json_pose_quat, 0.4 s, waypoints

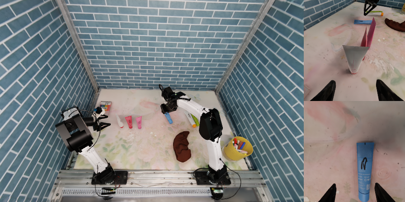R 435 -49 93, 30 13 -95, 34 -94 -2, 57. L 310 356 143, 37 -81 -46, -90 -44 4, 63. Camera -143 85 893, 64 -2 -77, 0 -100 3
{"right": {"position": [0.435, -0.049, 0.093], "rotation": [0.039, -0.972, -0.170, -0.160], "gripper": 0.057}, "left": {"position": [0.310, 0.356, 0.143], "rotation": [0.291, 0.730, -0.443, 0.431], "gripper": 0.063}}

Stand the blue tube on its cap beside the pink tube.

{"right": {"position": [0.421, -0.075, 0.073], "rotation": [0.006, -0.985, -0.165, -0.045]}, "left": {"rotation": [0.292, 0.730, -0.443, 0.431]}}
